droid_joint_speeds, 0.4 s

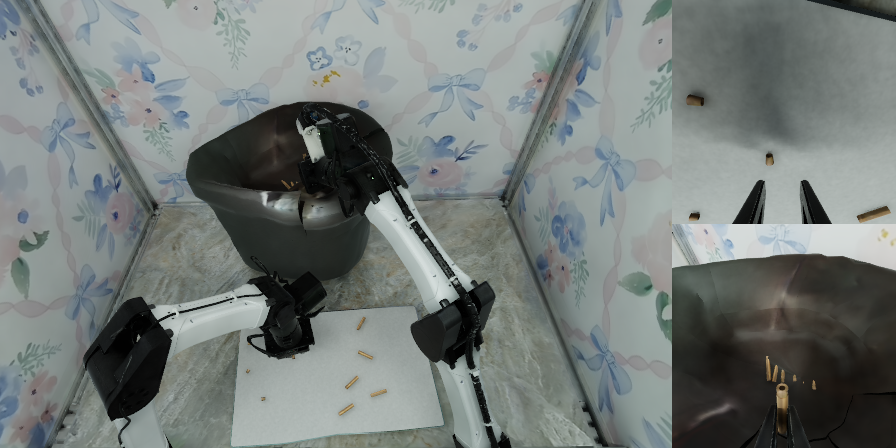R joints 32 124 145 -49 -1 -1, 499 7 367, 74 48 -47, 54 -84 -1, 6. L joints -46 105 72 -53 0 -61, 233 57 43, 2 -5 -100, 25 -97 6, 25. Camera -115 -73 876, 66 3 -75, 0 -100 -4

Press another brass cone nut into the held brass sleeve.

[0.00, 0.18, 0.23, -0.10, -0.01, -0.01, 1.00, 0.00, 0.01, 0.01, -0.01, 0.00, 0.01, 0.73]
